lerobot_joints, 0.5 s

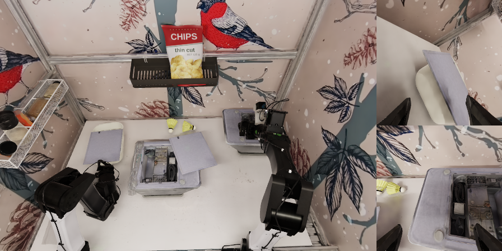R joints -15 93 75 -16 -22 -5, 476 -372 224, 82 16 -54, 10 -99 -14, 89. L joints -18 111 19 78 -51 -69, 365 320 78, 83 54 -15, 40 -38 83, 69. Camera -125 -85 900, 67 -1 -74, -3 -100 -1
{"right_j1.pos": -14.7, "right_j2.pos": 93.5, "right_j3.pos": 74.6, "right_j4.pos": -16.3, "right_j5.pos": -22.2, "right_j6.pos": -5.3, "right_grip.pos": 100, "left_j1.pos": -17.7, "left_j2.pos": 111.0, "left_j3.pos": 18.8, "left_j4.pos": 78.2, "left_j5.pos": -50.6, "left_j6.pos": -69.0, "left_grip.pos": 77}

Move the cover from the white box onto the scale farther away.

{"right_j1.pos": -14.7, "right_j2.pos": 93.5, "right_j3.pos": 74.6, "right_j4.pos": -16.3, "right_j5.pos": -22.2, "right_j6.pos": -5.3, "right_grip.pos": 100, "left_j1.pos": -14.3, "left_j2.pos": 113.2, "left_j3.pos": 20.9, "left_j4.pos": 79.1, "left_j5.pos": -47.1, "left_j6.pos": -88.2, "left_grip.pos": 47}
